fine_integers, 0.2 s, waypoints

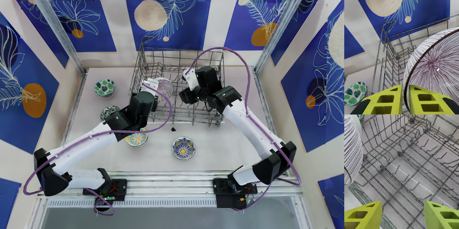R 347 -78 299, 61 45 -65, 61 -79 3, 41. L 326 86 340, 96 -6 -28, -15 -94 -29, 4. Camera -160 -20 960, 51 1 -86, -1 -100 -1
34701,-7803,29907,-25042,-8738,-11698,4054,32646,8551,33983,-23630,4524,-17847,409

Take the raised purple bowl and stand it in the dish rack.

34404,-6158,31294,-24330,-9424,-12062,3968,33660,7127,32708,-22860,4035,-18566,0
